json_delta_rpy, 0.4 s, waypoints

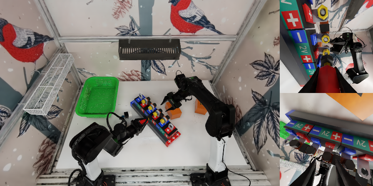R 376 -90 160, -12 63 -77, -75 -56 -35, 42. L 295 30 141, 59 -81 -2, -5 -6 100, 32. Camera -111 72 887, 64 -1 -77, -2 -100 0

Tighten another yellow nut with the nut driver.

{"right": {"position": {"x": -5.6, "y": 8.9, "z": -8.6}, "rotation": {"roll": -0.1, "pitch": 0.7, "yaw": 0.0}}, "left": {"position": {"x": 3.0, "y": -4.5, "z": -1.9}, "rotation": {"roll": 0.0, "pitch": 0.5, "yaw": -0.5}, "grip": 0.00}}
